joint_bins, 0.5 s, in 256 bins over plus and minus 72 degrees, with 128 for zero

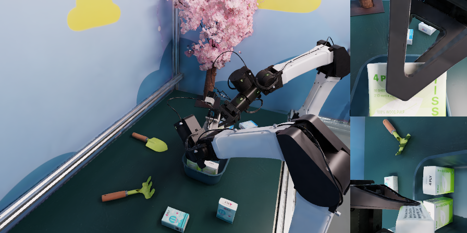R joints 38 83 60 -15 -15 55, 310 -15 188, 45 66 -60, 1 -68 -73, 34. L joints -23 97 62 -13 56 42, 308 19 157, 1 -91 -42, -100 -2 2, 44. Camera 157 611 651, 38 -74 -56, -89 -46 0

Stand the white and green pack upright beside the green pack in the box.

128 128 128 128 128 128 44 128 128 128 128 128 128 185
